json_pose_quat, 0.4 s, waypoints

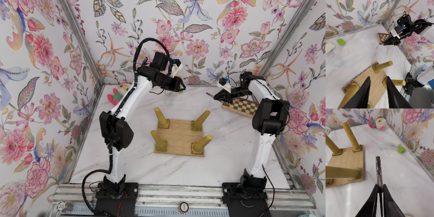R 479 -234 150, 20 80 -57, 96 -29 -7, 12. L 416 -8 299, 28 -72 -64, -62 -64 45, 34. Camera -148 75 858, 61 1 -79, 0 -100 -1
{"right": {"position": [0.479, -0.234, 0.150], "rotation": [0.299, -0.721, -0.516, -0.352], "gripper": 0.012}, "left": {"position": [0.416, -0.008, 0.299], "rotation": [0.338, 0.868, -0.253, 0.261], "gripper": 0.034}}

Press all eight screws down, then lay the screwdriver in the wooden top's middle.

{"right": {"position": [0.463, -0.176, 0.197], "rotation": [0.365, -0.658, -0.517, -0.409], "gripper": 0.000}, "left": {"position": [0.415, -0.007, 0.299], "rotation": [0.335, 0.871, -0.244, 0.265]}}
